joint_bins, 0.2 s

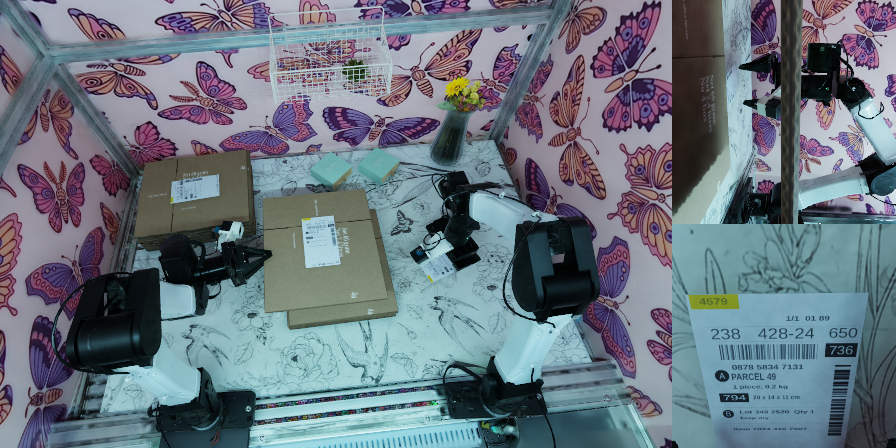R joints 6 109 73 -53 1 -107, 336 -267 40, -1 0 -100, 92 40 0, 94. L joints 7 98 24 56 82 -74, 297 172 148, 26 -97 -4, 2 -3 100, 6. Camera -82 12 876, 53 0 -85, -4 -100 -3

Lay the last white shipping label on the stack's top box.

128 128 128 129 128 128 254 128 128 128 128 128 128 0
